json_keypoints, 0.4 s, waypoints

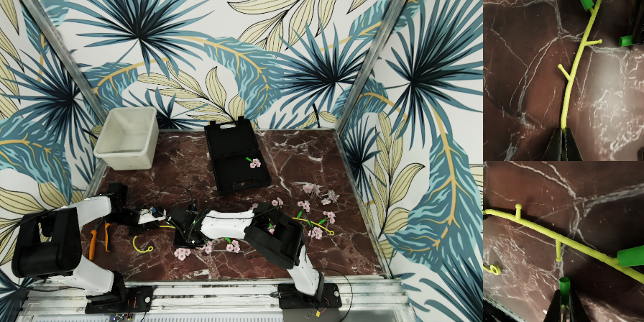R 174 124 19, 4 43 -90, 3 -90 -43, 9. L 242 237 14, 6 -56 -83, -99 -10 -1, 5. Camera -99 -74 880, 60 -2 -80, -2 -100 1
{"right": {"points": [169.5, 73.0, 127.0, 174.1, 137.5, 24.8, 174.9, 111.0, 12.3]}, "left": {"points": [235.1, 304.0, 113.3, 230.2, 235.8, 13.9, 254.8, 238.3, 14.1]}}

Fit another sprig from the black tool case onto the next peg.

{"right": {"points": [170.8, 74.1, 128.6, 177.1, 136.7, 25.8, 177.9, 116.1, 15.8]}, "left": {"points": [229.5, 305.3, 108.0, 223.8, 240.8, 6.5, 243.7, 242.9, 6.0]}}
